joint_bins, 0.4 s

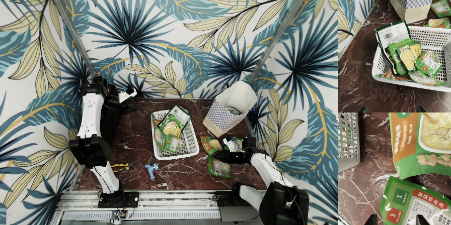R joints -15 62 30 -45 -39 -12, 201 -250 78, 30 56 -77, 10 -82 -56, 40. L joints 9 107 118 -85 53 75, 393 231 313, 28 -75 -60, -95 -31 -6, 50. Camera -103 64 880, 62 -2 -78, -1 -100 2

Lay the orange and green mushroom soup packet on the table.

126 129 128 128 126 126 114 128 128 128 128 128 128 142
